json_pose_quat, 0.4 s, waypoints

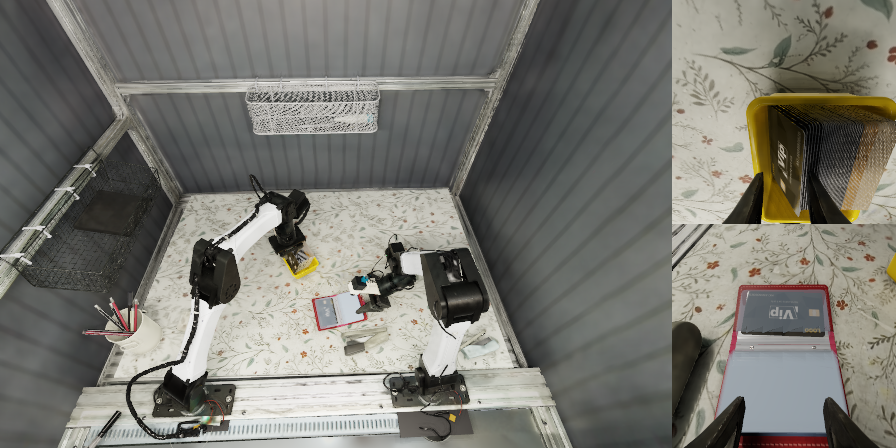R 245 -138 25, -15 78 -61, 98 19 0, 54. L 408 76 64, 2 2 -100, 49 -87 -1, 32. Camera -137 -67 886, 63 -1 -78, -4 -100 -1
{"right": {"position": [0.245, -0.138, 0.025], "rotation": [0.342, -0.569, -0.693, -0.282], "gripper": 0.054}, "left": {"position": [0.408, 0.076, 0.064], "rotation": [0.008, -0.967, -0.253, -0.011], "gripper": 0.032}}

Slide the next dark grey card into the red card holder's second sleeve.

{"right": {"position": [0.244, -0.144, 0.016], "rotation": [0.327, -0.577, -0.700, -0.264], "gripper": 0.055}, "left": {"position": [0.406, 0.078, 0.063], "rotation": [0.009, -0.968, -0.250, -0.010]}}
